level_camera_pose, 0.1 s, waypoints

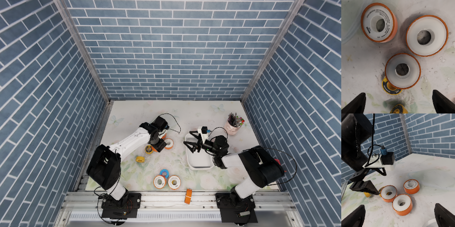R 113 747 419, -89 4 45, 44 28 85, 93. L -89 805 417, 0 96 27, 75 18 -64, 93. Camera 901, 1 78 63, 100 -1 0
R528687355411504545544528585093 L478701354500596527575518436093

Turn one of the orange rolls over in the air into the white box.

R527685355410502544542527586093 L478701354499596527575519436093
